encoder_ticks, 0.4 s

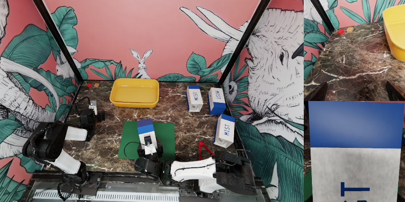R joints 83 79 30 8 61 33, 181 -31 142, 91 25 -33, 29 -95 7, 79. L joints -1 92 23 45 -17 8, 385 342 88, 88 27 -40, 19 -96 -23, 95. Camera -106 -73 878, 60 5 -80, 8 -100 0
2991,2942,2387,2140,2742,2419,79,2040,3089,2304,2562,1854,2136,95

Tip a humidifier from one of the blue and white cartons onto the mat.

2803,2991,2609,1900,2521,2443,75,2040,3089,2304,2562,1854,2136,95
